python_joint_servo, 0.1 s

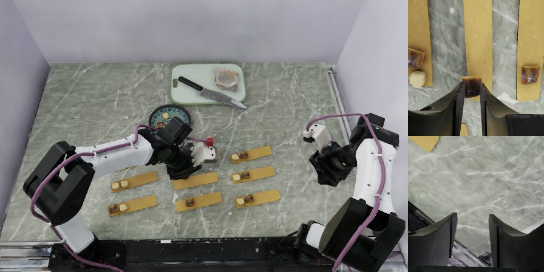R joints -27 71 57 -71 -22 -74, 190 -368 129, 25 29 -92, 74 -67 -1, 40. L joints -44 97 59 -27 18 33, 234 30 51, 7 -51 -86, -99 -15 0, 20. Camera -179 6 955, 52 -3 -85, -2 -100 3
right.servo_j([-0.479, 1.235, 0.992, -1.239, -0.378, -1.295])
right.gripper.move(0.040)
left.servo_j([-0.762, 1.700, 1.034, -0.472, 0.318, 0.584])
left.gripper.move(0.020)

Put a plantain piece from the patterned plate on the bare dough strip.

left.servo_j([-0.776, 1.701, 0.992, -0.418, 0.335, 0.589])
left.gripper.move(0.018)
